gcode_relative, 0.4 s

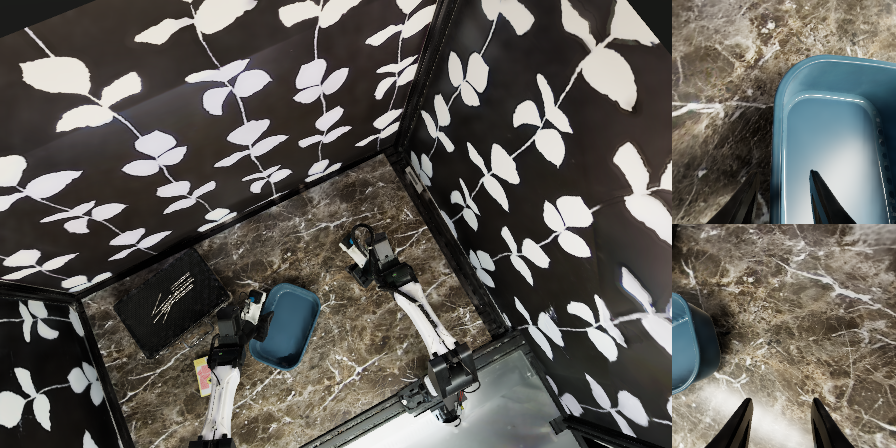R 418 -273 134, 45 32 -83, 31 -93 -19, 41. L 434 25 58, 28 -58 -76, -77 -61 19, 41. Camera 266 -115 1415, 22 -13 -97, -49 -87 1

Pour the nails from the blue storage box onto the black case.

T1 G91 G1 X0.0 Y0.0 Z0.0 A0.0 B0.0 C0.0 S41.7
T2 G91 G1 X4.0 Y8.1 Z39.8 A0.2 B-0.1 C-0.1 S42.5
